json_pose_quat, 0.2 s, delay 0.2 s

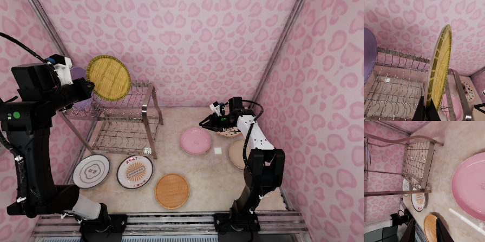R 397 -166 238, 24 83 -50, 17 -54 -82, 25. L 362 272 520, 91 -20 -37, -7 -94 35, 5. Camera -122 -60 890, 64 0 -77, -1 -100 -1
{"right": {"position": [0.397, -0.166, 0.238], "rotation": [0.479, -0.865, -0.015, -0.147], "gripper": 0.025}, "left": {"position": [0.362, 0.272, 0.520], "rotation": [0.167, 0.825, 0.067, 0.535], "gripper": 0.005}}

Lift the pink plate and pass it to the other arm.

{"right": {"position": [0.405, -0.206, 0.171], "rotation": [0.413, -0.908, 0.003, -0.074], "gripper": 0.026}, "left": {"position": [0.390, 0.319, 0.515], "rotation": [0.035, 0.814, 0.060, 0.576], "gripper": 0.000}}
